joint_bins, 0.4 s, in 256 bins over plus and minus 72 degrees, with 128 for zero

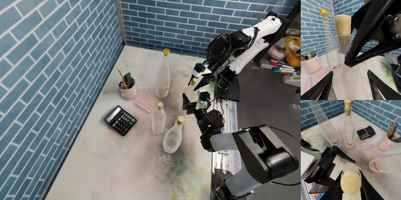R joints 43 56 50 -35 -6 -6, 216 -85 230, 49 59 -64, 78 -63 1, 34. L joints -60 100 26 77 2 1, 210 -73 180, 47 -88 4, -88 -47 -2, 77. Camera 307 383 795, 13 -52 -85, -97 -24 0

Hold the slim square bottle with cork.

129 129 127 127 128 128 159 128 128 127 129 128 128 184
